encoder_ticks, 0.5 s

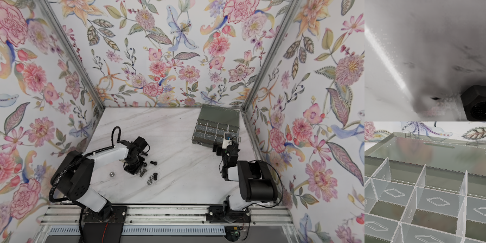R joints -2 88 15 57 3 -3, 370 -321 105, 95 -7 -30, -6 -100 4, 95. L joints -29 93 51 -50 0 -93, 216 186 34, -3 1 -100, 90 -44 -4, 25. Camera -135 -69 899, 64 0 -77, 0 -100 0
2030,3053,2217,2692,2077,2016,95,1723,3106,2629,1476,2052,995,25

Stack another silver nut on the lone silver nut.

2030,3053,2217,2692,2077,2016,95,1885,3001,2600,1418,2049,1598,14
